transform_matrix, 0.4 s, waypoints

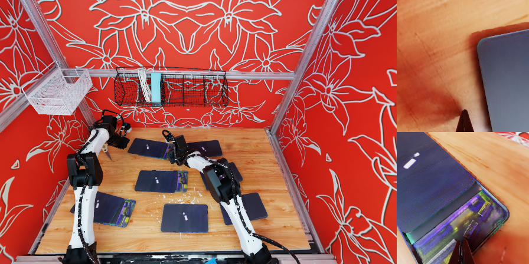R 536 57 19, 58 47 -66, 63 -78 0, 0. L 586 333 18, 37 -15 -92, -36 -93 0, 0. Camera -120 -68 860, 70 -2 -71, -1 -100 3
right matrix: 0.518 0.626 0.584 0.536 0.417 -0.780 0.466 0.057 0.747 0.002 -0.665 0.019; gripper: 0.000
left matrix: 0.857 -0.362 0.367 0.586 -0.331 -0.932 -0.146 0.333 0.395 0.003 -0.919 0.018; gripper: 0.000

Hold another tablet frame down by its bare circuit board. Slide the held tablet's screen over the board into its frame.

right matrix: 0.549 0.626 0.553 0.528 0.443 -0.780 0.443 0.052 0.709 0.002 -0.705 0.003
left matrix: 0.863 -0.354 0.360 0.584 -0.333 -0.935 -0.122 0.330 0.380 -0.014 -0.925 0.020
